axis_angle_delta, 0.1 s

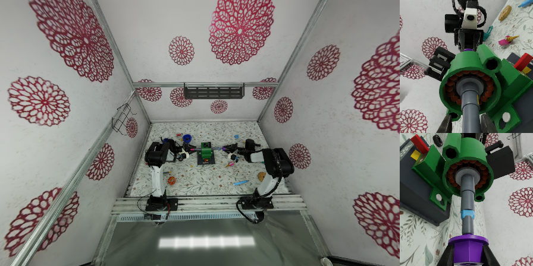R 354 -141 106, 33 93 -19, 46 1 89, 25. L 351 96 111, 2 -100 0, -50 -1 -86, 28. Camera -137 65 878, 65 -1 -76, -2 -100 0

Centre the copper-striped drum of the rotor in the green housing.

right position: 0.0 0.0 0.0; rotation: 0.47 0.04 0.88 0.1; gripper: 0.0
left position: 0.0 0.1 -0.6; rotation: 0.03 -1.00 0.00 33.4; gripper: 2.8
